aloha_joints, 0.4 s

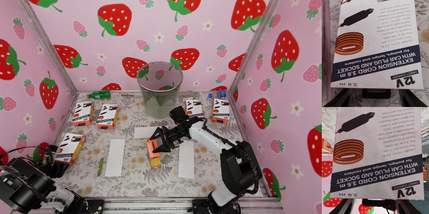R joints 27 93 64 -40 -57 115, 235 -26 177, -20 84 -51, -97 -24 -1, 65. L joints 61 84 33 -26 32 66, 195 470 30, 56 -9 -82, -16 -99 0, 72. Camera -116 -57 885, 63 0 -77, -1 -100 0
[1.063, 1.458, 0.572, -0.452, 0.565, 1.155, 0.75, 0.470, 1.616, 1.124, -0.698, -0.990, 2.014, 0.68]

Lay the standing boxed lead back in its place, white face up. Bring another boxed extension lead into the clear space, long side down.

[1.060, 1.433, 0.574, -0.467, 0.562, 1.152, 0.28, 0.469, 1.610, 1.138, -0.716, -0.992, 2.014, 0.27]
